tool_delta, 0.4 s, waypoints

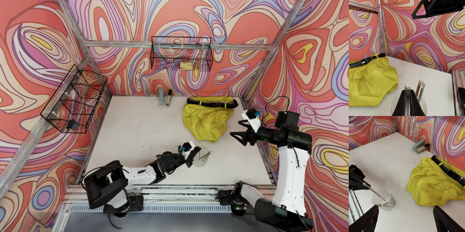R 299 563 353, -65 51 57, 67 2 75, 79. L 130 685 305, 87 -2 49, 49 -3 -87, 5. Camera 899, 1 80 60, 100 -1 0

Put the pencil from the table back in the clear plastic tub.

R500500500500500500501 L453499495500499500495
